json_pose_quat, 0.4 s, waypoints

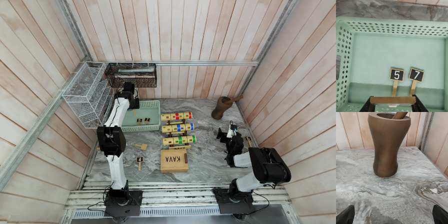R 366 -346 109, 96 -18 -23, -18 -98 1, 93. L 526 291 189, 50 7 -86, 11 -99 -1, 43. Camera -118 62 904, 63 -1 -77, -2 -100 0
{"right": {"position": [0.366, -0.346, 0.109], "rotation": [0.059, 0.781, -0.068, 0.618], "gripper": 0.093}, "left": {"position": [0.526, 0.291, 0.189], "rotation": [0.020, -0.964, -0.053, -0.261], "gripper": 0.043}}

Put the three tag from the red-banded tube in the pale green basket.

{"left": {"position": [0.526, 0.338, 0.137], "rotation": [0.008, -0.989, -0.032, -0.146], "gripper": 0.032}}
